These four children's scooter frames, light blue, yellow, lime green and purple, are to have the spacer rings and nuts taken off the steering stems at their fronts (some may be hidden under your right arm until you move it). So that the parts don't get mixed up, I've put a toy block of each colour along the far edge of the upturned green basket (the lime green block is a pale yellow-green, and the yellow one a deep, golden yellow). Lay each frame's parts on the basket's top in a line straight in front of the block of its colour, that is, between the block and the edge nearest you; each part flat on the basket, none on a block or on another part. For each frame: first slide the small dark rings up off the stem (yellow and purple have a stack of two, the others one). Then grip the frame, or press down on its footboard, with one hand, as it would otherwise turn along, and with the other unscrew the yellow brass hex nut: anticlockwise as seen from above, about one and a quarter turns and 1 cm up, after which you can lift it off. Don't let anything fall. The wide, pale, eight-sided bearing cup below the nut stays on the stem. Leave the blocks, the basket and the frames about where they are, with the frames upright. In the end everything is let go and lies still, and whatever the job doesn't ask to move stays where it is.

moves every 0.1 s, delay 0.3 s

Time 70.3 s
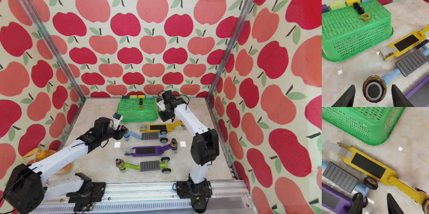C549 R511680386478591534584500554032 L446685368541561568587495452053

hold
hold
L500500499499500500465
L500500499499500500465
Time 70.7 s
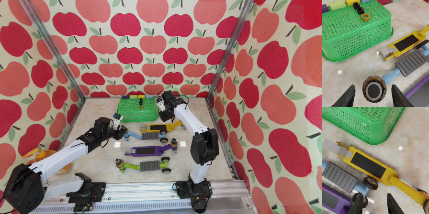C549 R511681386478592533584500554032 L446685368541561568587495452053

L500500500499500500482
L499500500499500500492
L499500500500500500492
L499500500500500500492
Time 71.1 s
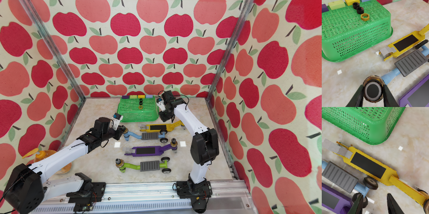C549 R511681386478592533584500554032 L446685368541562567587495452027

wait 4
L499492500
L499484500
L498476500
L498469501
L497462501
L497460501
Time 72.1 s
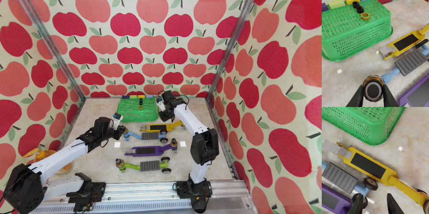C549 R511681386478592534584500554032 L446684368541563566587494452027

L500462508
L504467513
L513478526500500500490
L520491536499500501490
